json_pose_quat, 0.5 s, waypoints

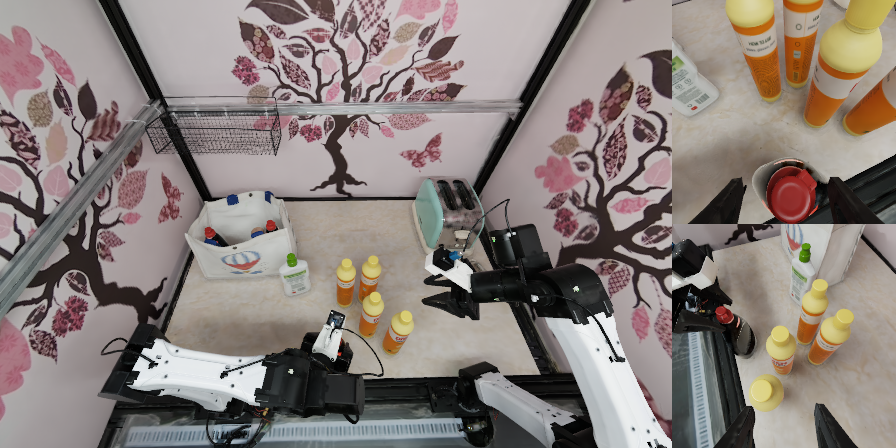R 149 -158 323, 25 72 -65, 94 -34 -1, 44. L 90 50 190, 68 -28 -67, -41 -91 -3, 57. Camera -107 49 856, 64 -2 -76, -3 -100 0
{"right": {"position": [0.149, -0.158, 0.323], "rotation": [0.244, -0.743, -0.522, -0.340], "gripper": 0.044}, "left": {"position": [0.090, 0.050, 0.190], "rotation": [0.071, 0.892, -0.198, 0.399], "gripper": 0.057}}

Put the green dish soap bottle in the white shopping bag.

{"right": {"gripper": 0.045}, "left": {"position": [0.093, 0.043, 0.178], "rotation": [0.087, 0.894, -0.201, 0.391], "gripper": 0.058}}
